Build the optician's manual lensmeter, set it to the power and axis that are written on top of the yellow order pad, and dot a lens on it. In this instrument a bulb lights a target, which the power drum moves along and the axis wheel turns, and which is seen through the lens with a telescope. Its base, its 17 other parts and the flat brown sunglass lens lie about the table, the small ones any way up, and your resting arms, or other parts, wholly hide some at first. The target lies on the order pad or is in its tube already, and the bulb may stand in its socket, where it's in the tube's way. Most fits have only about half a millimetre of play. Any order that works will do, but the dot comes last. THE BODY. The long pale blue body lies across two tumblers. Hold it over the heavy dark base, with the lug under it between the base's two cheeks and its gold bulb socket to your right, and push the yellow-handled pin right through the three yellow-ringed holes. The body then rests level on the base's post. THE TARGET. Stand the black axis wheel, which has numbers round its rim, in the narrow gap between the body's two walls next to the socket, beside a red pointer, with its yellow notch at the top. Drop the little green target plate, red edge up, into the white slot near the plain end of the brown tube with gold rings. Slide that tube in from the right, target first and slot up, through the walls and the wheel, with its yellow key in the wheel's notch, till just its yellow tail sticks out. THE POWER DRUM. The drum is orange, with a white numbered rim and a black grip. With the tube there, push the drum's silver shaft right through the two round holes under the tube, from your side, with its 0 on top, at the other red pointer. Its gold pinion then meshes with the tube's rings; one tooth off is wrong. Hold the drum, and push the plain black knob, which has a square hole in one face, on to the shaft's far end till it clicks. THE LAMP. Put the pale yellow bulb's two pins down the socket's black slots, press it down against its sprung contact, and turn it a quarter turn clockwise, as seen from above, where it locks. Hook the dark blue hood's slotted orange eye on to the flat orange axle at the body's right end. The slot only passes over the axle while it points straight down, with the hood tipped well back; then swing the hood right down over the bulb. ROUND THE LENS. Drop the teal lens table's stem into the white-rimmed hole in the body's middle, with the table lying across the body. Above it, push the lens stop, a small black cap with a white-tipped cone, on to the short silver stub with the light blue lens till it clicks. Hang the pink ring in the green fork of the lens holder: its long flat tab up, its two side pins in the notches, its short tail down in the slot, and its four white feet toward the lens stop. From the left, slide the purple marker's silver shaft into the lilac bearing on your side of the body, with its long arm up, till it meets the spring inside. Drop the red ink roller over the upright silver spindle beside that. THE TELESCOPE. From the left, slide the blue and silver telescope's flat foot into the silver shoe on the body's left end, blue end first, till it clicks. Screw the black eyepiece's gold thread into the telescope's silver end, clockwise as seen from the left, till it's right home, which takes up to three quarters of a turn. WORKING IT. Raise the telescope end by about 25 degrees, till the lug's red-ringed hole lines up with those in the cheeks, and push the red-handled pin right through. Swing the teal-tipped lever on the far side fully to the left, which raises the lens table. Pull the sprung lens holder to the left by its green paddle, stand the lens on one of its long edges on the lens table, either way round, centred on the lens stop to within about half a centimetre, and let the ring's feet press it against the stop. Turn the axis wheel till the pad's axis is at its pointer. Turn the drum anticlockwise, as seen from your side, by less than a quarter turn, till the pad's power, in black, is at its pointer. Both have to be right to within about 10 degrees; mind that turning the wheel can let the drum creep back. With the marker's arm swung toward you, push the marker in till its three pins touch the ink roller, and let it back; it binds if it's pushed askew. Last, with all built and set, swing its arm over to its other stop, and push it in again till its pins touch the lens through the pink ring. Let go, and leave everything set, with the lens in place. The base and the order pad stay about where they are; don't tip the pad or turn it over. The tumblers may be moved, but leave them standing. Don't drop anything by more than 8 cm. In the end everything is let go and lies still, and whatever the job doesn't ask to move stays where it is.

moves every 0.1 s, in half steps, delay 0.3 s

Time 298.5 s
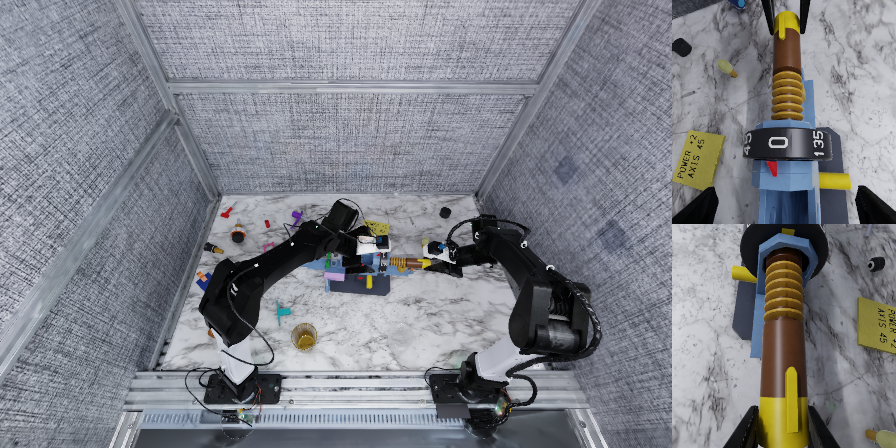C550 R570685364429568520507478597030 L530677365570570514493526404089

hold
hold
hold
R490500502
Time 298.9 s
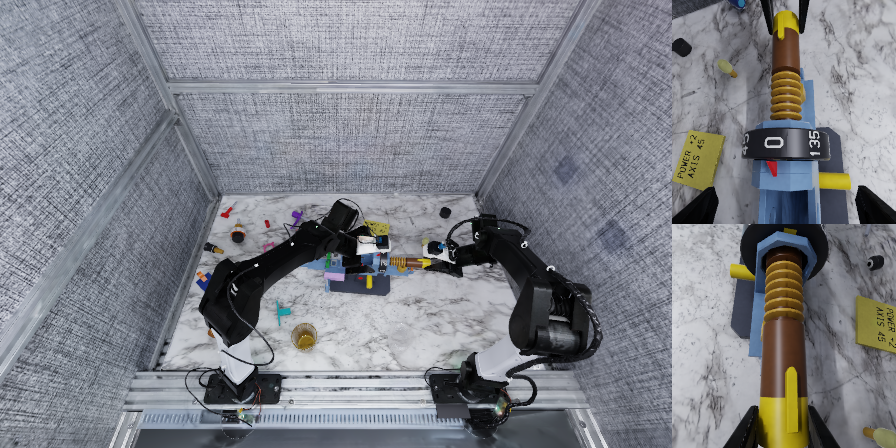C550 R570685364430568521507478597030 L530677365570570514493526404089

R483500502
R477500501
R479500501500502500490
R482502500
R486502502
R487502502
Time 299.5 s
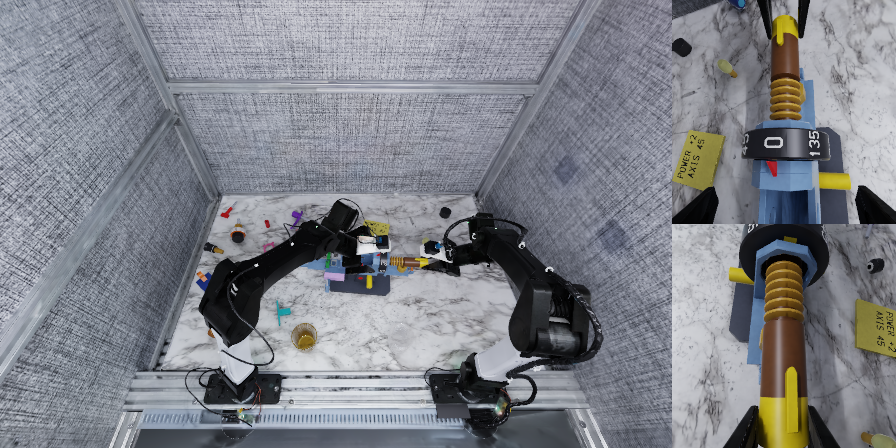C550 R568684364431569521507477597030 L530677365570570514493526404089

R486502502
R484502501
R488502501
R493502501
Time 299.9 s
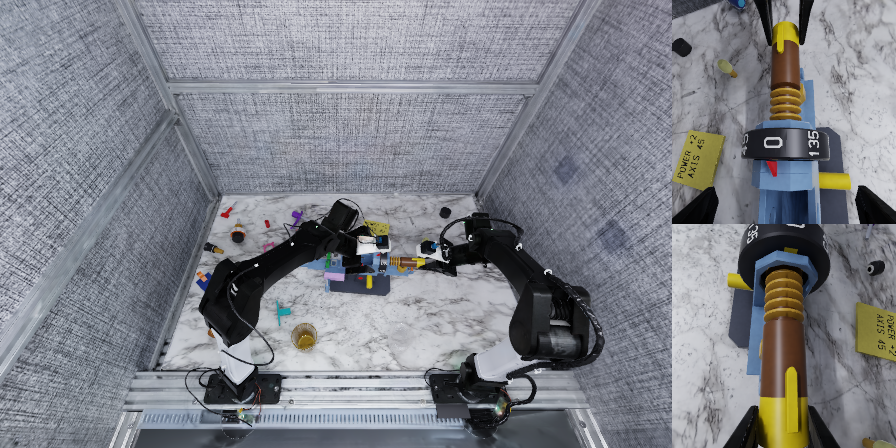C550 R566684364431569522508477597030 L530677365570570514493526404089

R495502502
R495504502
R495502502
R495502502
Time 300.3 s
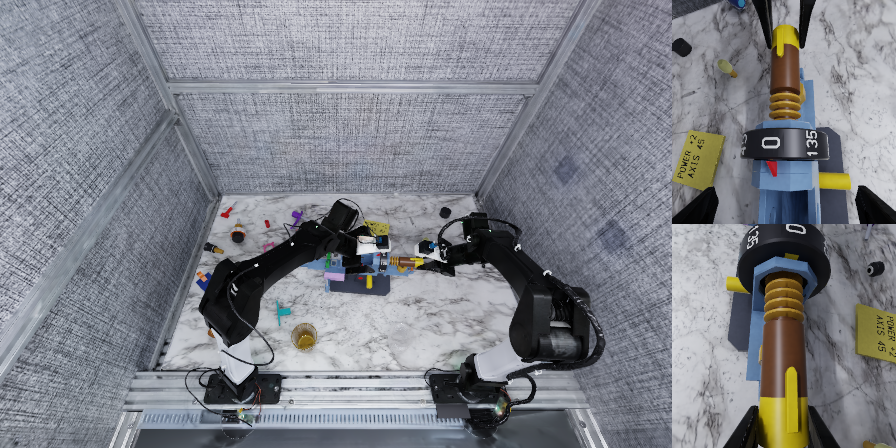C550 R565684364431569522508477597030 L530677365570570514493526404089

R497502501
hold
hold
hold
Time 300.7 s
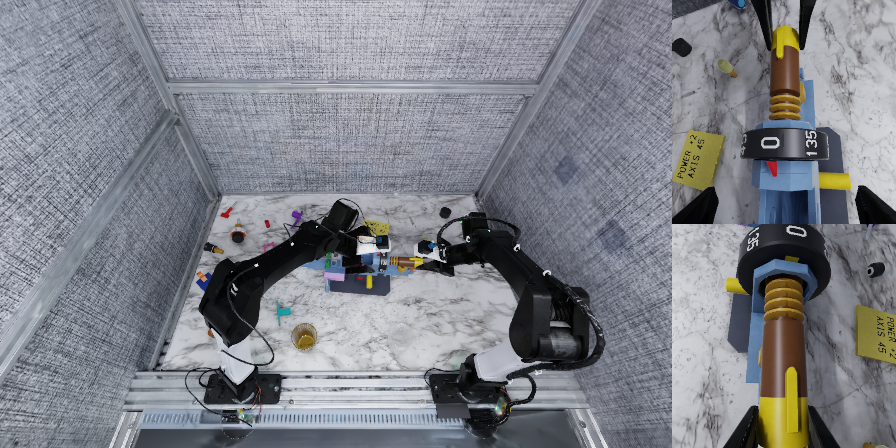C550 R564684364431569522508477597030 L530677365570570514493526404089

R488502501
R477502501
R467502503
R465500502
R465500502
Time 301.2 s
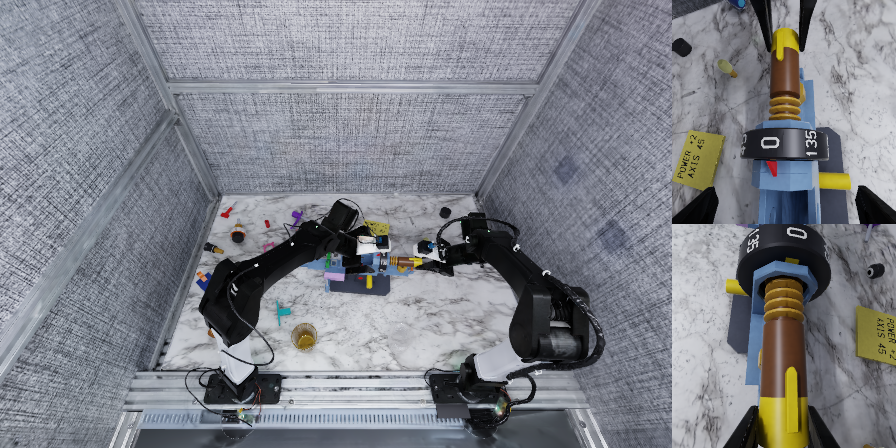C550 R563684365431569522508477597030 L530677365570570514493526404089

R467500503
R467500503
R468500501500504500490
R468500501
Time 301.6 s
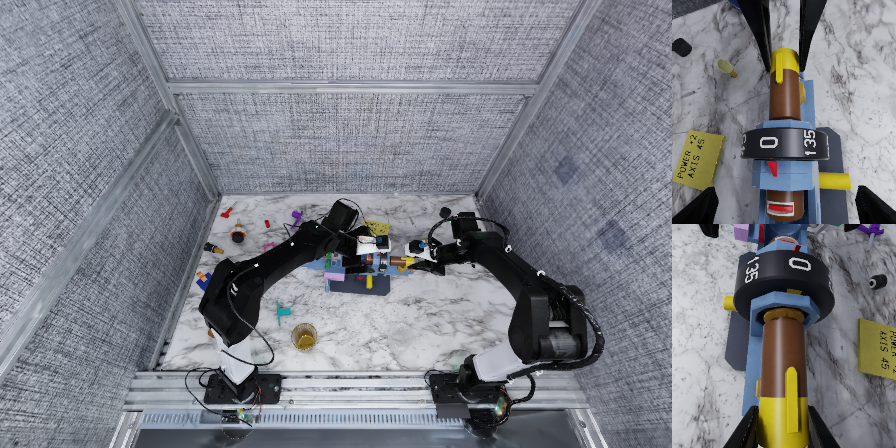C550 R557684365430568522507477597030 L530677365570570514493526404089

R471500503
R478500504
R482500504
R485500503
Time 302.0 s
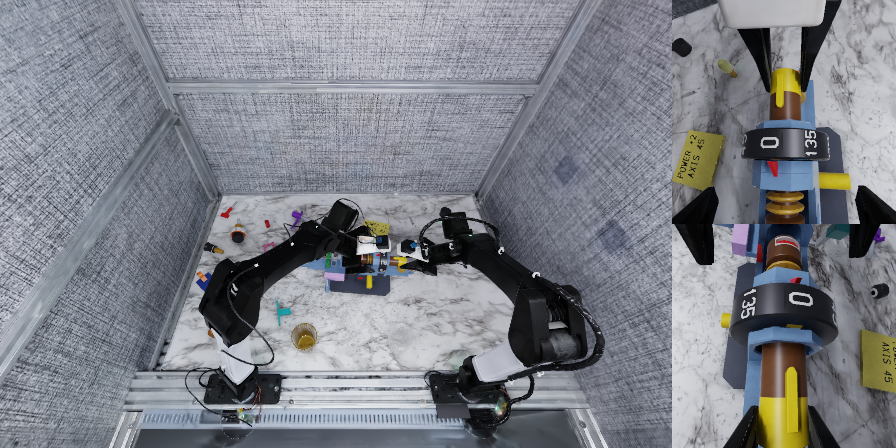C550 R552685365430568522508477597030 L530677365570570514493526404089

R483500502
R485500503
R489500503
R489500503
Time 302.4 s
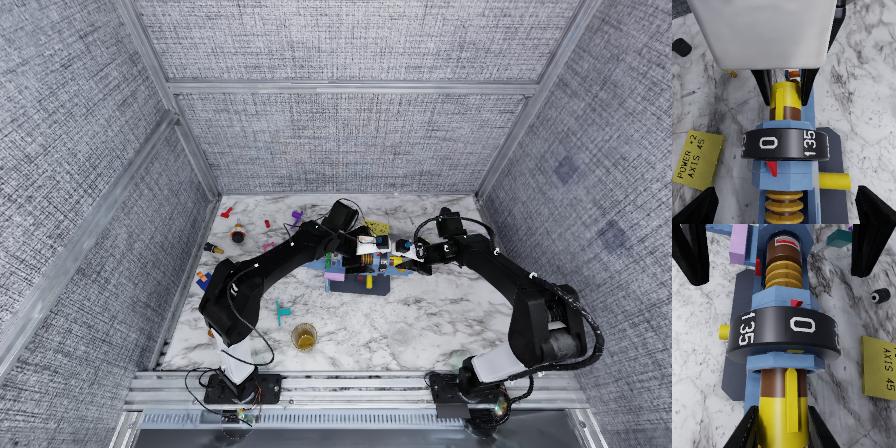C550 R548685366430568522509477597030 L530677365570570514493526404089

R485500503
R485500503
R485502503
R487502504
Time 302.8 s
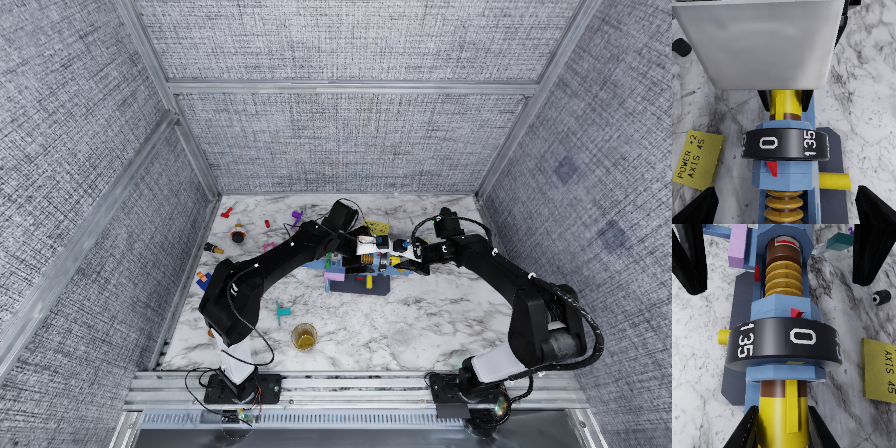C550 R547684366430568523509477597030 L530677365570570514493526404089

R494502503
R497502505
R498502504
R496502503
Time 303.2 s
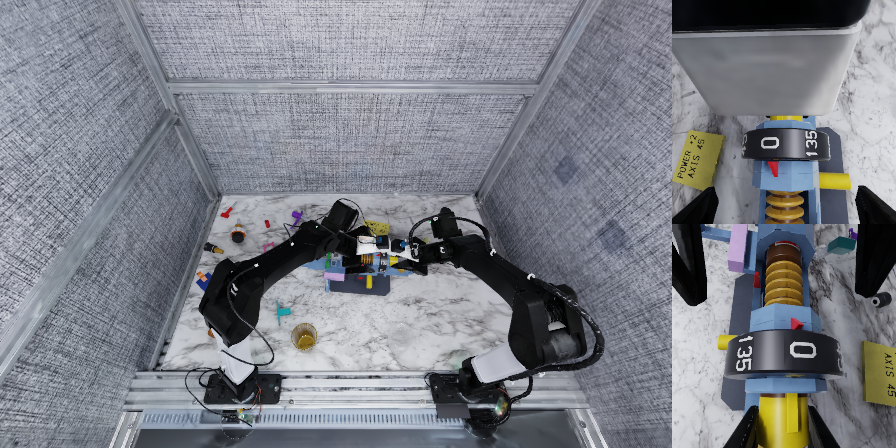C550 R546684366431568523509477597030 L530677365570570514493526404089

R498502504
R498502504
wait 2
R499502502500500500515 L478494507498490499500
R501502503500500500515 L454488514496480498500
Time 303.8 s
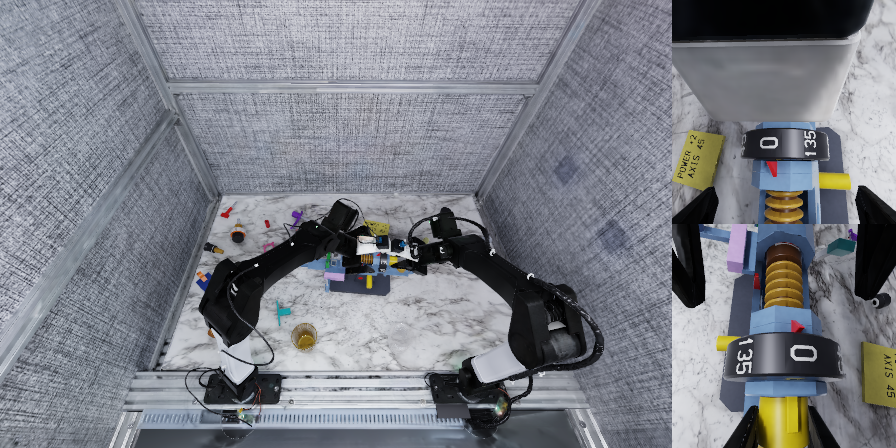C550 R545684366431568523509476597030 L530677365570570514493526404089

R501500503500500500512 L415476525494462495500
L387458536494448490500
R513486500 L376452539496440487500
R526476498 L377458542495438484500
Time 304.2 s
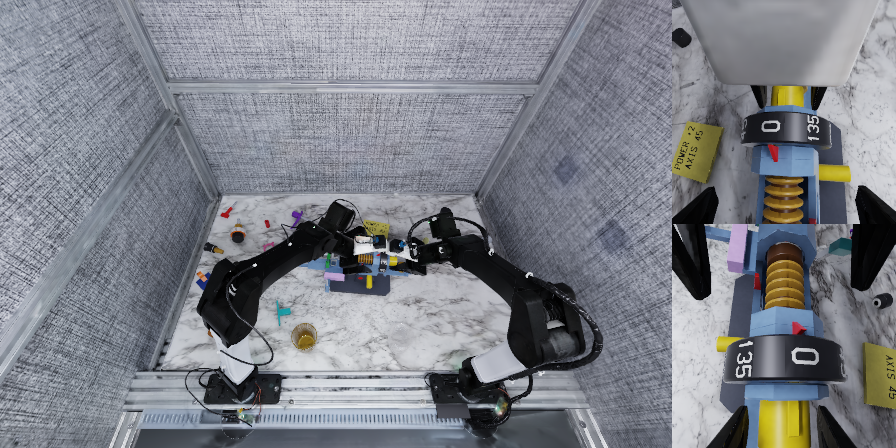C550 R545685366430568522509477597043 L526678366569571516498524403089

R531468492 L379478541493438483500
R534460491 L377494542493438483500
R552444482498510499500 L376506543493436483495
R572430474493522496500 L378510544496436482495
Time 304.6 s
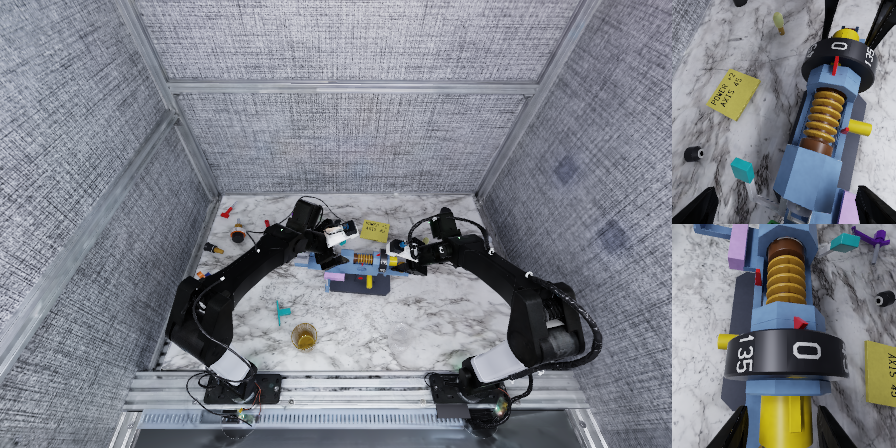C550 R546685366431569522509478597043 L505673372565568534528521406089

R589432472486544493500 L385514544499440481495
R592446471479562489500 L392518543501444480500
R594468472470578489500 L403516539503450481500
R598480477467588490500 L413512538505454482500
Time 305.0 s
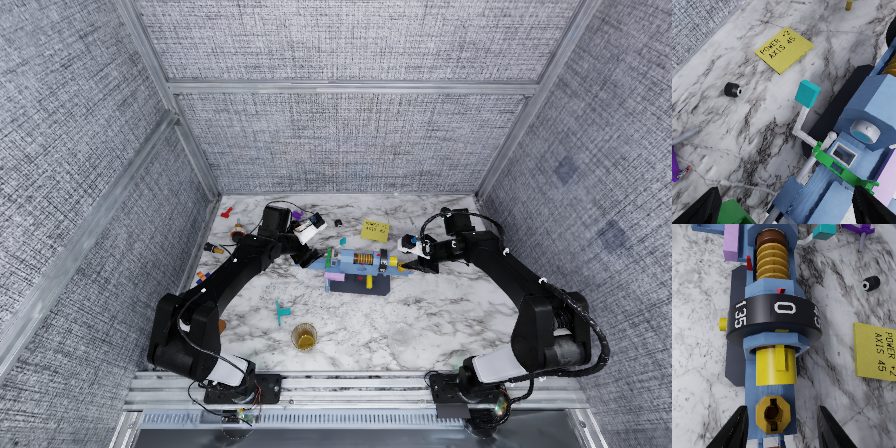C550 R555679365433569526516479596043 L484677377555567550558513420084

R603486479468594492500 L420504537508458484495
R603490479469598495500 L422504538508460484495
R604490478474600498500 L415508537508458484500
R606492479478602500500 L410514539508456484500
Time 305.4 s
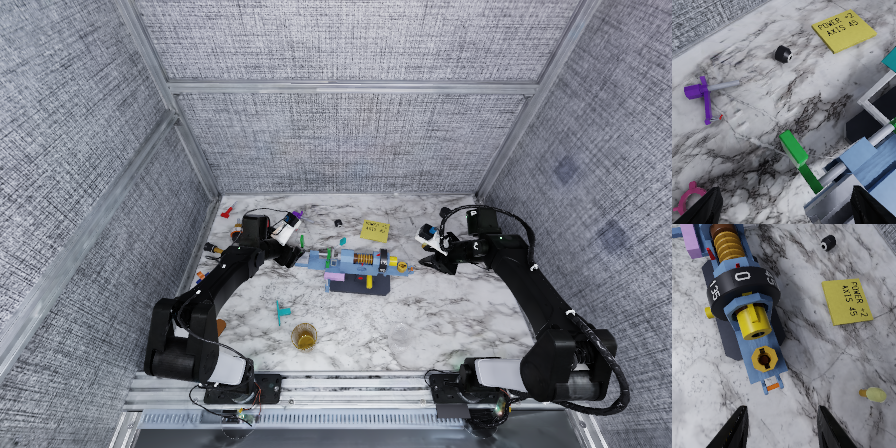C550 R567671363446574540547487587043 L467683382545565562578505438082

R606490479483604502500 L395526542507450481495
R607492477487604504500 L384536545507446479495
R607492477492604507500 L376538548509442478495
R607490477496604507500 L375534550511442479500
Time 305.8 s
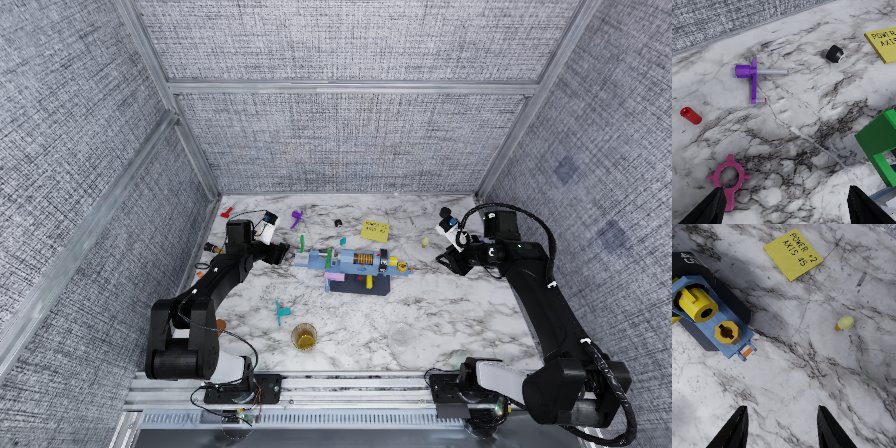C550 R580668361467579553581494558043 L453686386535561572590500457077

R580494481498578504500 L374530551514442478495
R554498488497550501500 L371528552517442477500
R534502491496528498500 L371528548518442478495
R525502491497518496500 L373524549520442479500
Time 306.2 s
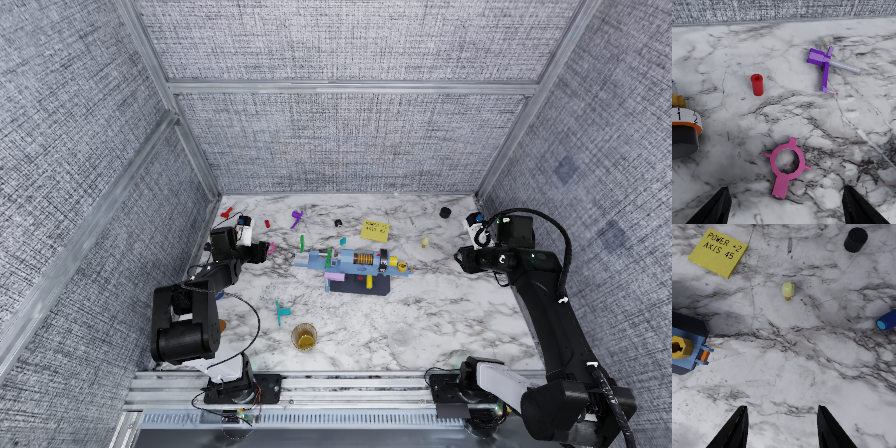C550 R593665359490580560599500516043 L433695391518558579598490485071

R523502491498514495500 L414504539518460487500
R520500492500512496500 L451484533519476494500
R516500495500508496500 L478464529518488500500
R510500494 L486464527514494503500
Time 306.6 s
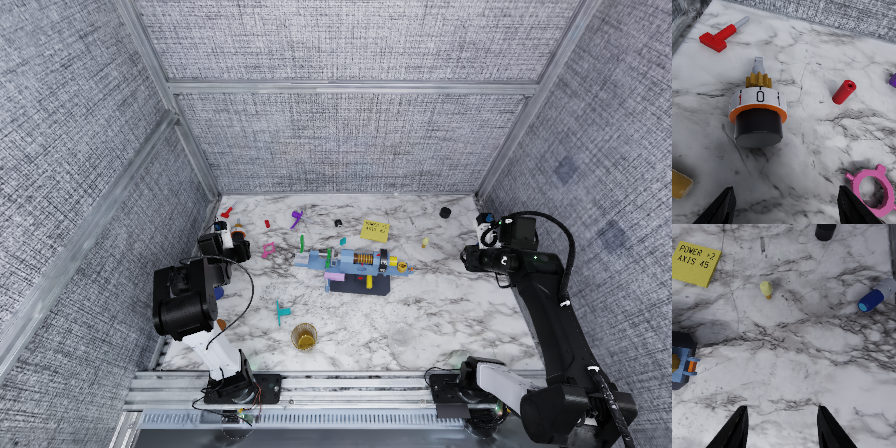C550 R596665359497580560600502504043 L414705396501556583597479513066

R505500496 L489474521510496503500
L492476520510496503500
L493482517508498502500
L497492510
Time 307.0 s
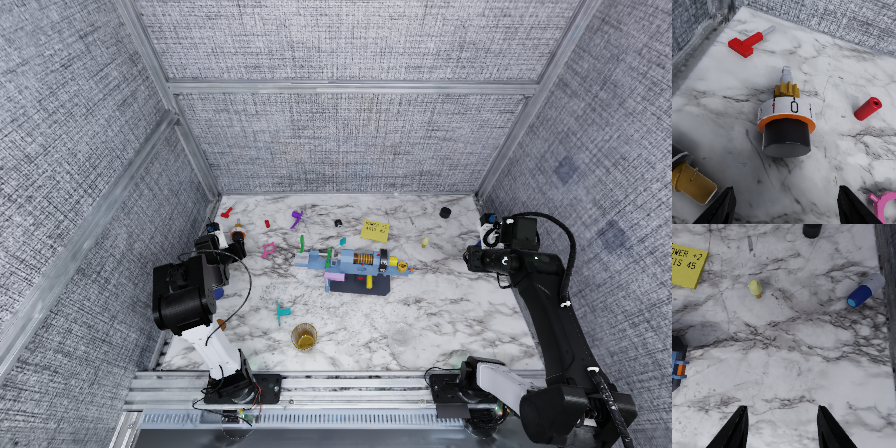C550 R598666358501580560600500499043 L410704397496553585595476519066

L500500504
L502504501
L503504499
hold
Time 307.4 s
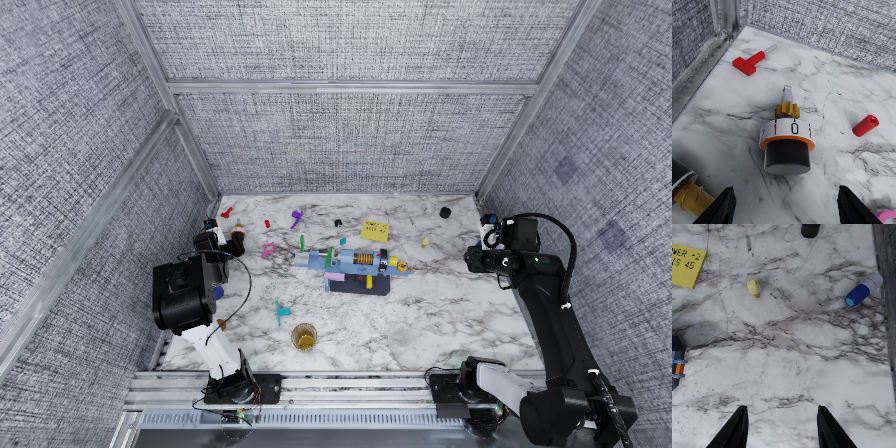C550 R598666358501580560600499499043 L409701399494549587595477520066

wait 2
L505516516
L508528529499502497500
L507530531
L503522529
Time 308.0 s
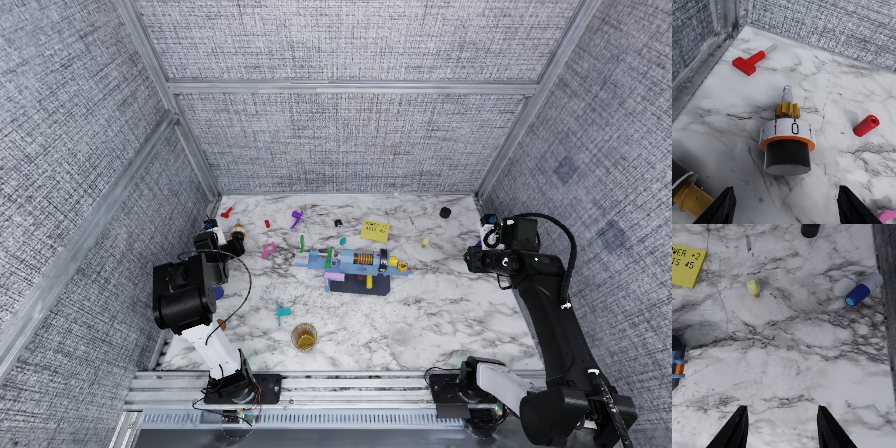C550 R598666358501580560600499499043 L409702400494549587595477519066

L499512524505500498500
L498508526
L498510521
L500504513
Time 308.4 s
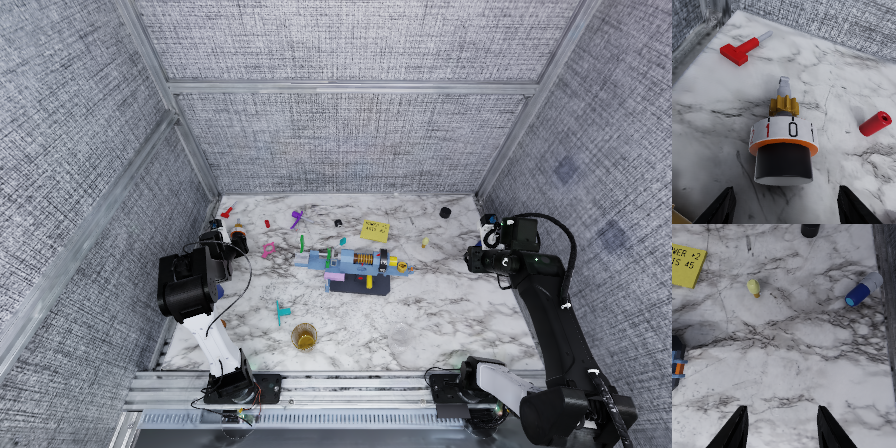C550 R598666358501580560600499499043 L410707404496551586595476519066

L500500513
L500502513
L499506515
L500512513
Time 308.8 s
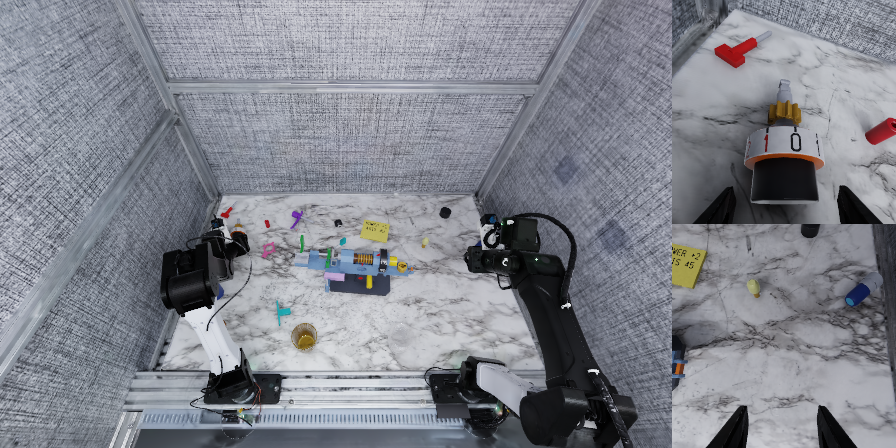C550 R598666358501580560600499499043 L410710407496550587595475518066

L497508510
L497502505
L498498504
hold
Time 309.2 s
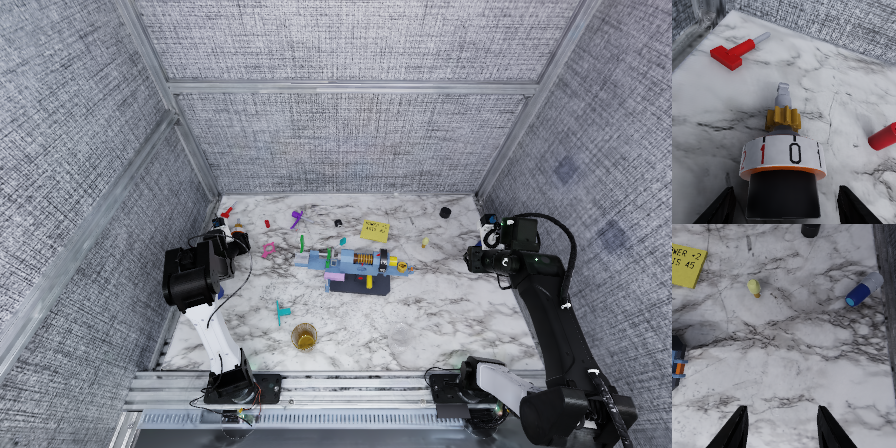C550 R598666358501580560600500499043 L410711409497549587595475518066

hold
hold
L500500500500500500462
L500500500500500500462
L500500500500500500479
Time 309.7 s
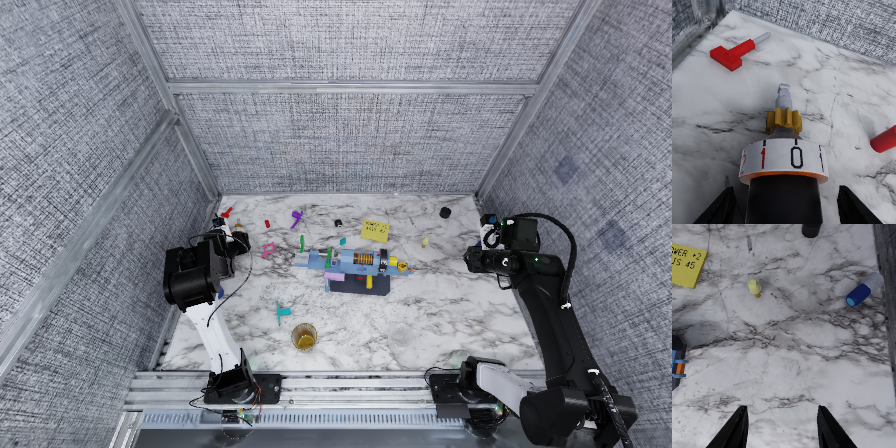C550 R598666358501580560600500499043 L410711409496549587595475518066

L500500500500500500485
L500500500500500500485
L500500500500500500485
L500484500
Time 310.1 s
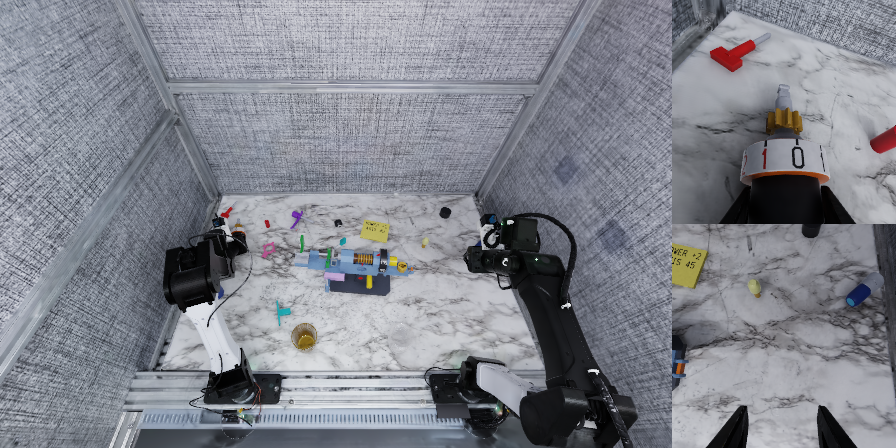C550 R598666358501580560600500499043 L410711409496549587595475518043

L500468500
L498444499
L498422499
L498424499
L499438502
L502468496
L501484494
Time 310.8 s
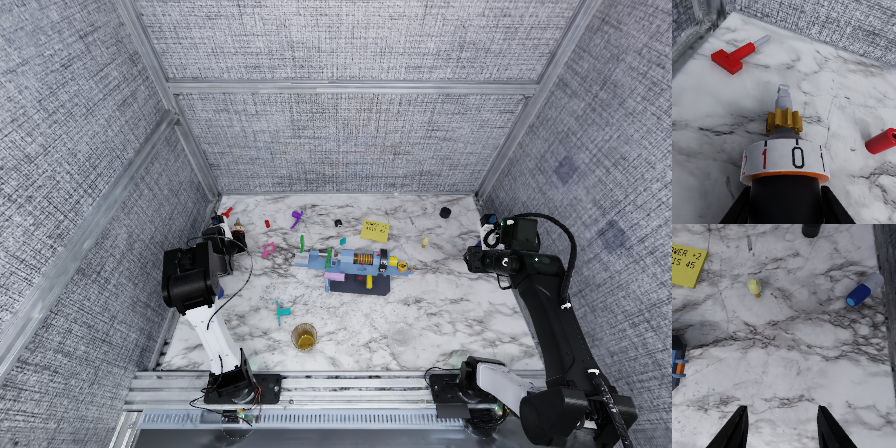C550 R598666358501580560600500499043 L410707410497550587595475518043

L501482494
L500480496
L501478498
L500478500
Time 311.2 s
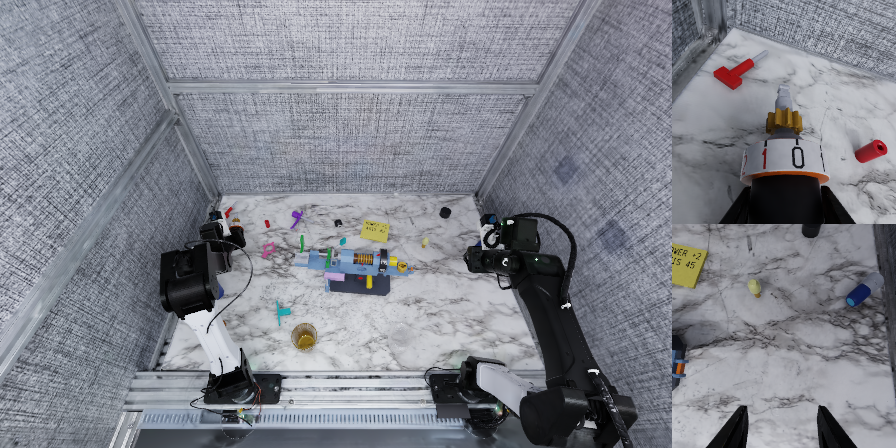C550 R598666358501580560600500499043 L410704410496550587595475518043

L500488500
hold
hold
hold
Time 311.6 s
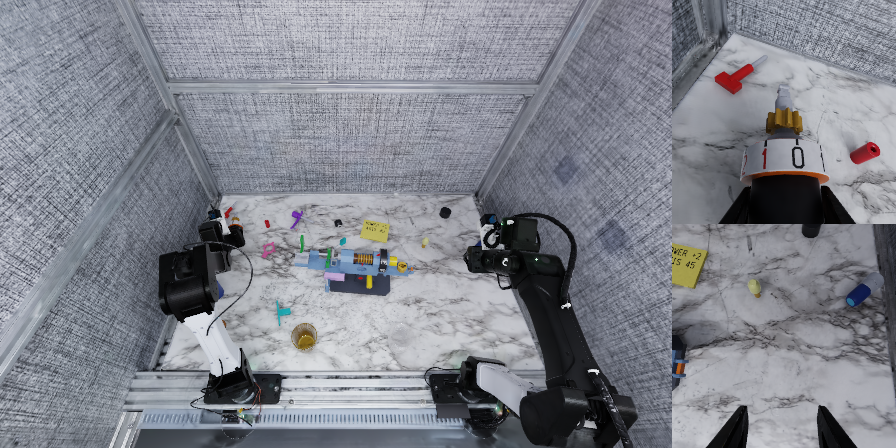C550 R598666358501580560600500499043 L410701410496549587595475518043

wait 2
L519492485498502499490
L537480472496504498490
L556470457493504496490
L567466449493504496490
L567474445489504494490
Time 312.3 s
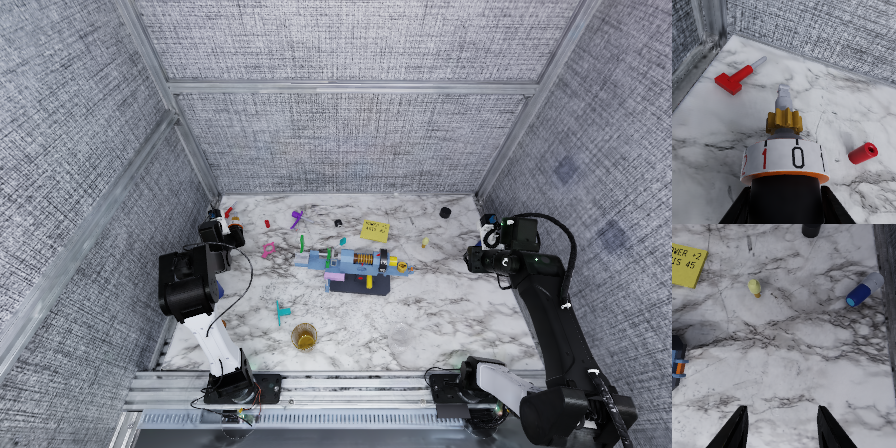C550 R598666358501580560600500499043 L411700409497549587595475518043

L543498457488500496490
L541504456485500494490
L546504452484498496490
L560496441484500496490
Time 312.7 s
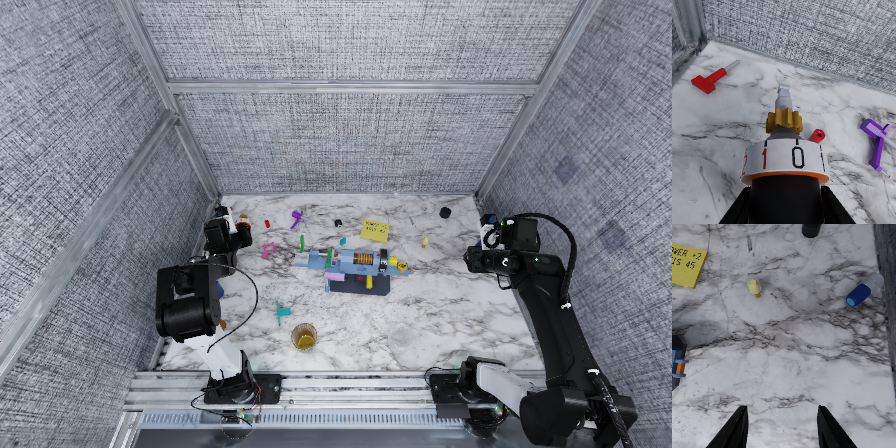C550 R598666358501580560600500499043 L421691403501548588596474513043

L545496453488500496490
L541496456488500498490
L544504451483498498490
L554502440481500497490
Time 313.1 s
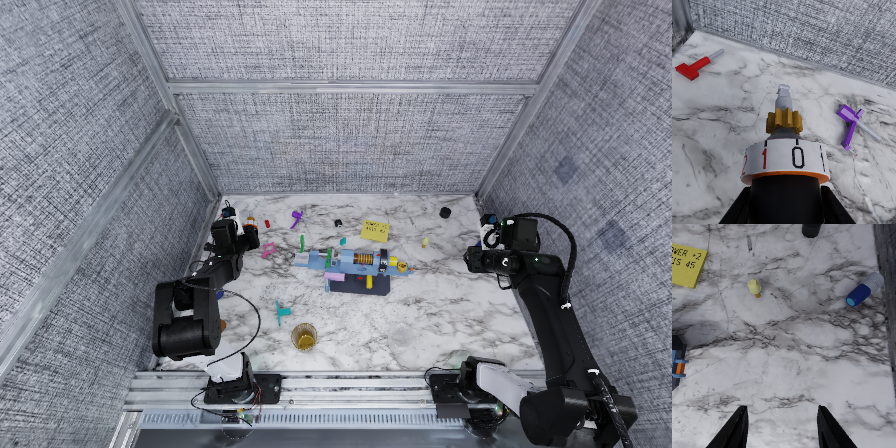C550 R598666358501580560600500499043 L430686397503551586596473512043

L543506452486500497490
L537506454485498499490
L542514450482496500490
L556508441482498500490
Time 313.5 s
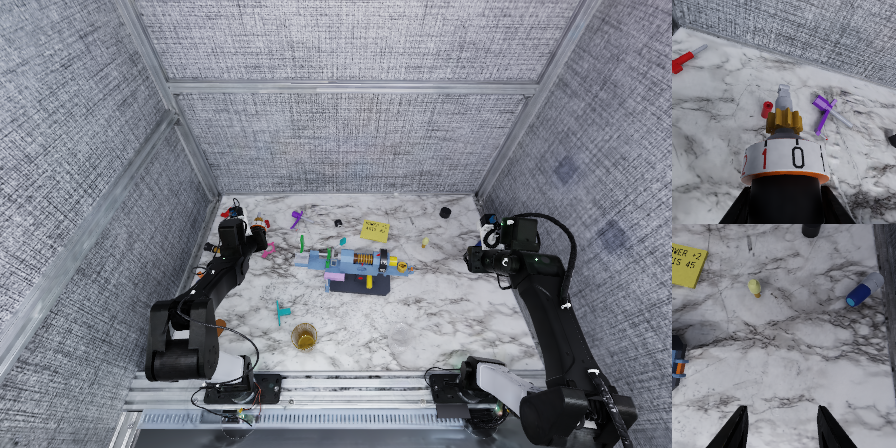C550 R598666358501580560600500499043 L439680392506552585596473510043

L540510453487498500490
L533512454486496502490
L537518451483496502490
L550514443483498502490
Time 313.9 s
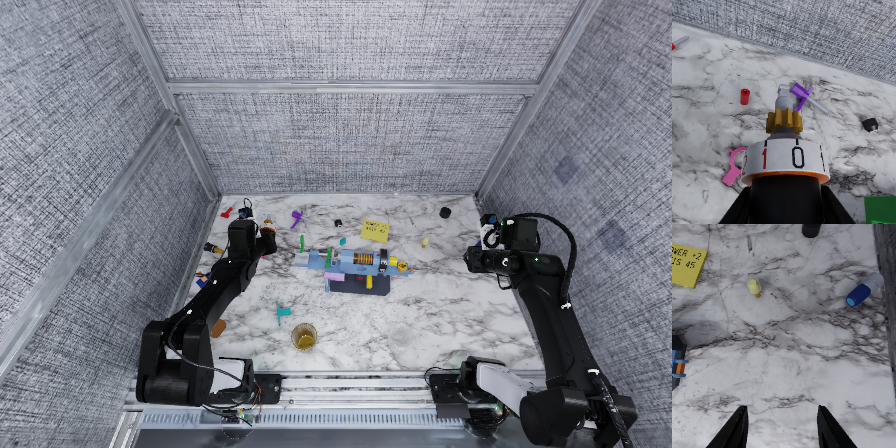C550 R598666358501580560600500499043 L449676385509554584596472508043

L537510456487498502490
L531508458489494503490
L537510456488494505490
L552504448490496506490
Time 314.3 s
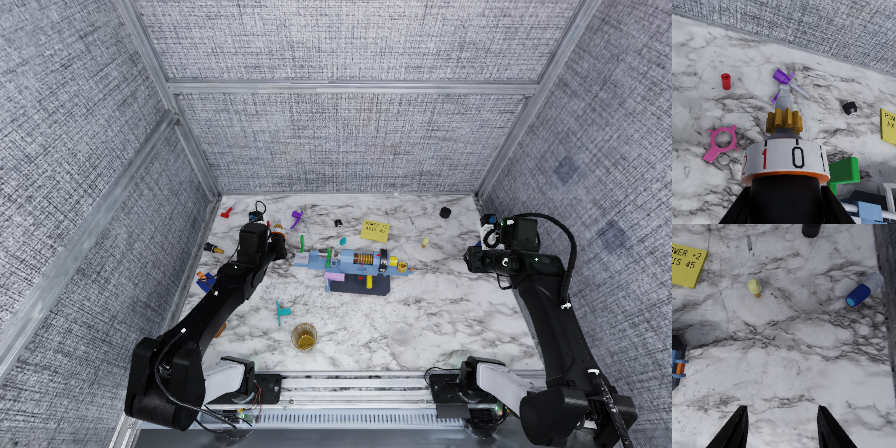C550 R598666358501580560600500499043 L458674378512557582596472506043

L536502462493496505490
L528498467495492504490
L532496465497490505490
L549490458497494505490
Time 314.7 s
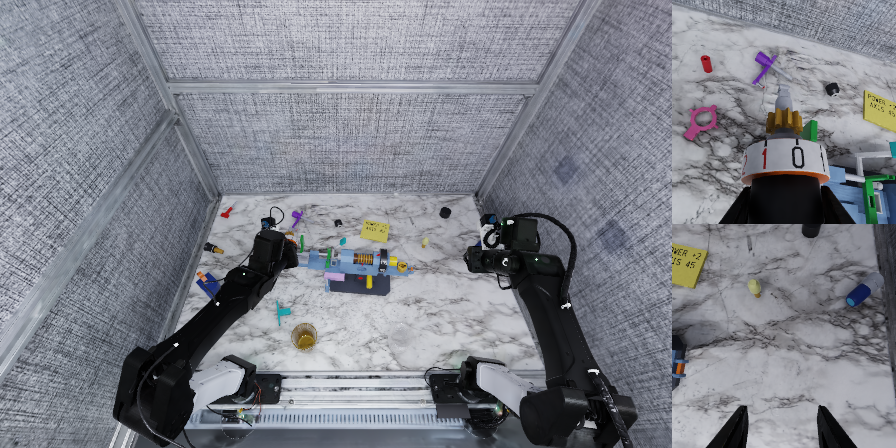C550 R598666358501580560600500499043 L467673371514559579596473503043

L556486453500496504490
L550486456503492504490
L547488457504490505490
L523494474503488506490
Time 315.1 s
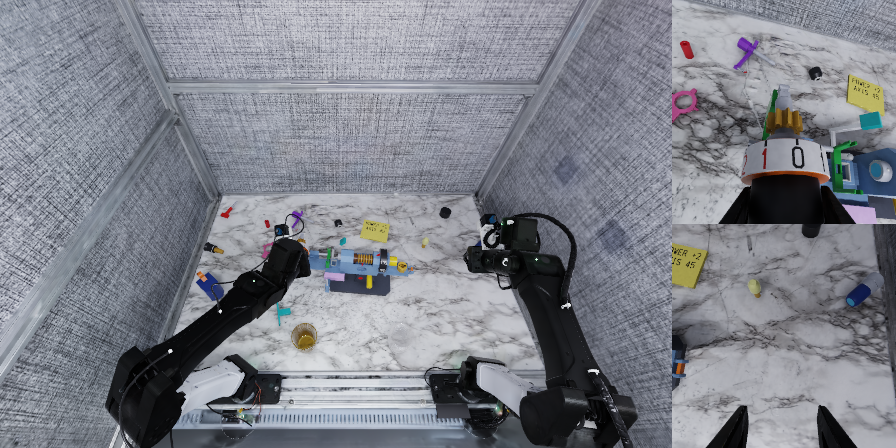C550 R598666358501580560600500499043 L477672363516560578597474501043

L524492476506488505490
L530496473505490507490
L548496460507494508490
L534500475505494507490
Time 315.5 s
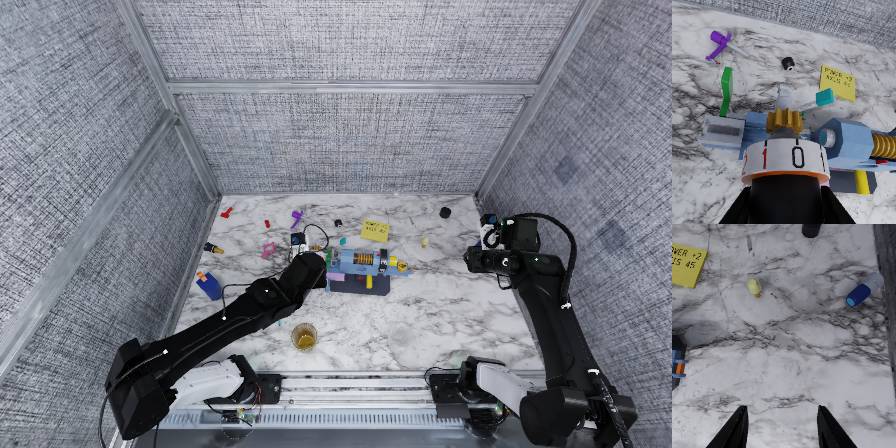C550 R598666358501580560600500499043 L487669355519558579596473497043

L528504476508492506490
L533506476510490507490
L551506463512494506490
L537506476510494507490
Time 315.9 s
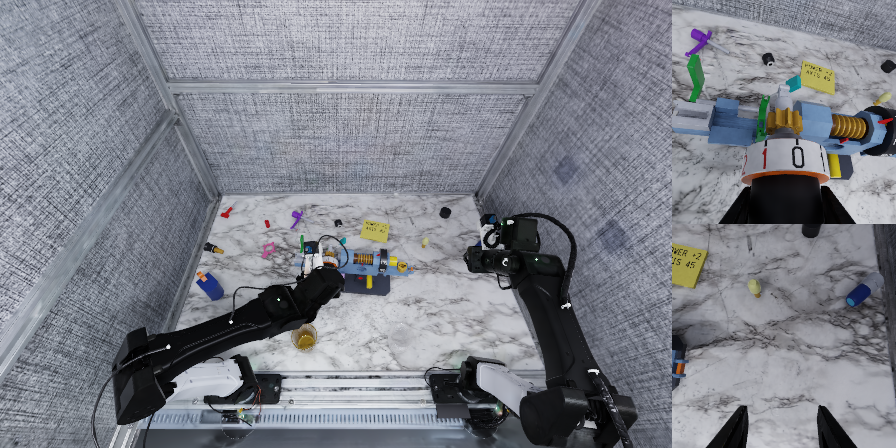C550 R598666358501580560600500499043 L496668349522555580596472493043

L529518484511492506490
L532530485512490504490
L548542478512494504490
L551562477509494505490
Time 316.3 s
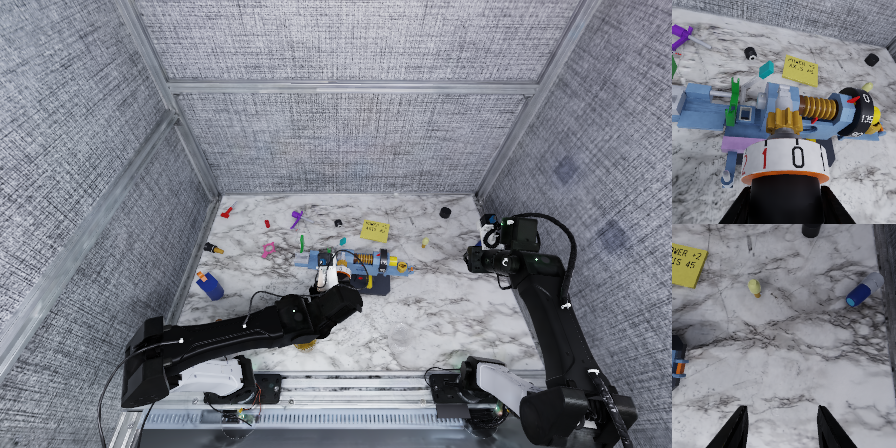C550 R598666358501580560600500499043 L505668342525553581595472489043

L539572486509492505490
L525576495509490505490
L507560499506490505490
L504552502506490505490
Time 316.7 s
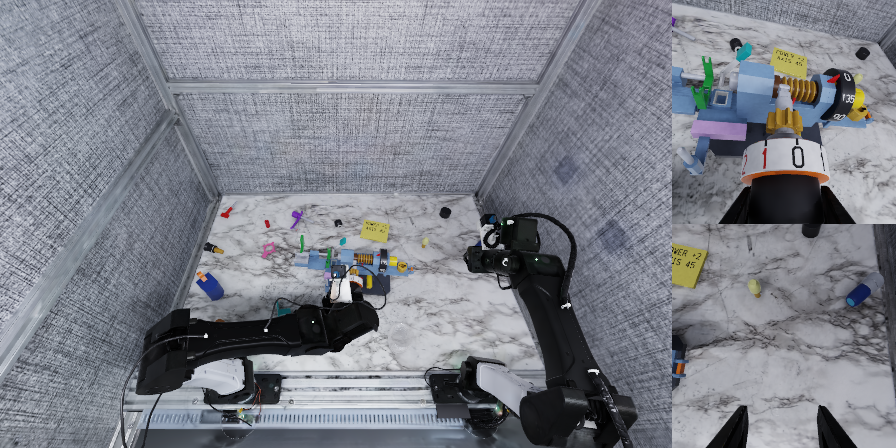C550 R598666358501580560600500499043 L514674337526551582595472487043

L501548503506490505490
L501554503507492508490
L495556502506494510490
L492548507506492510490
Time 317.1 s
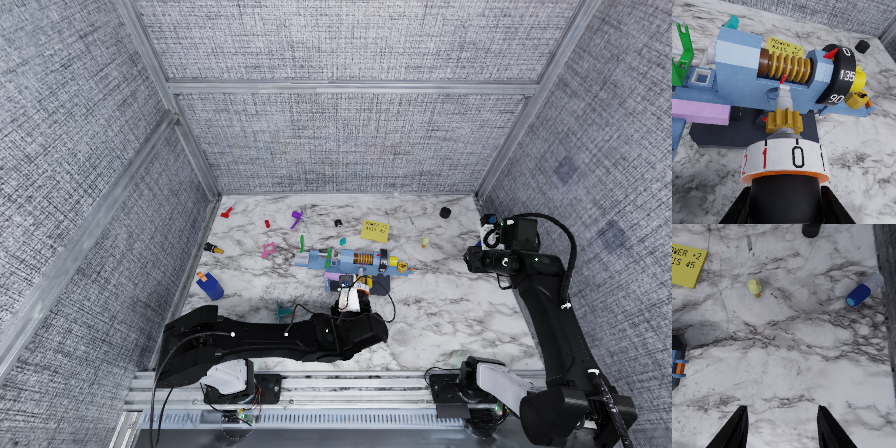C550 R598666358501580560600500499043 L519681335527550583595471487043

L491540513506492510490
L492538516505492512490
L487536516505492512490
L485532519505494512490
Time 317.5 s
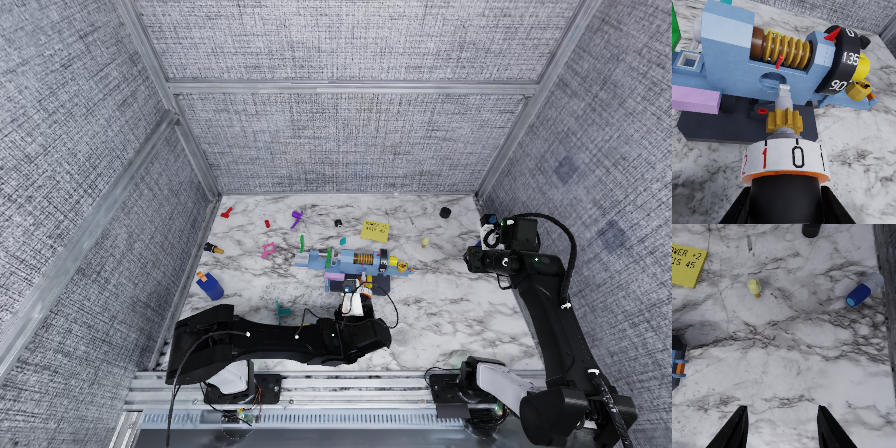C550 R598666358501580560600500499043 L521686335527549583594470487043

L483528523505494512490
L481528524506494514490
L480530517504496518490
L481532510502496517490
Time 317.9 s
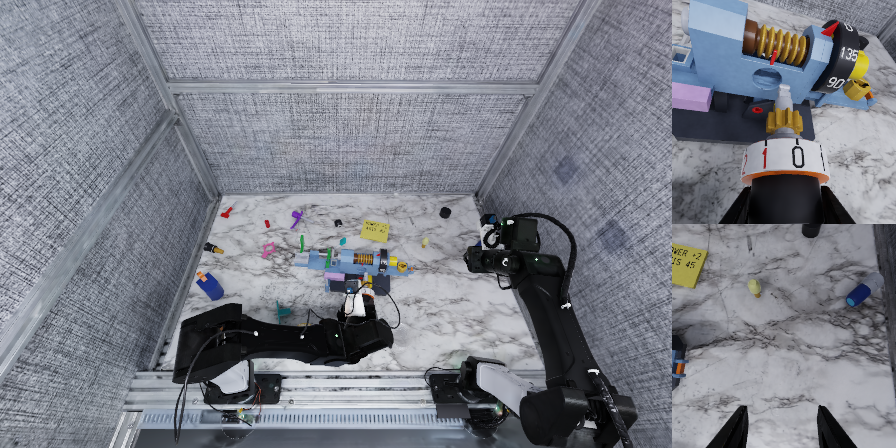C550 R598666358501580560600500499043 L522687336527548583594468488043

L480534508502496517490
L479534509502496517490
L479534509502496517490
L480528508501496516490
